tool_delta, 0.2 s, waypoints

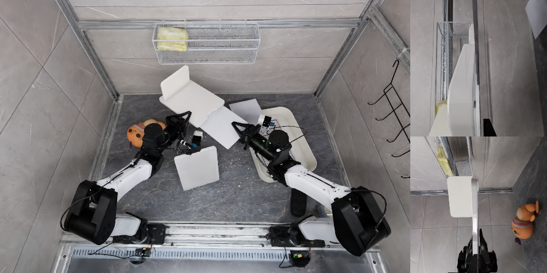R 100 662 456, -69 3 72, 0 100 -4, 0. L -77 659 502, 60 3 80, -1 100 -3, 14. Camera 932, -2 85 52, 100 2 0

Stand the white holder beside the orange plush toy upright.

R503500535500494500499 L500500500500500500486
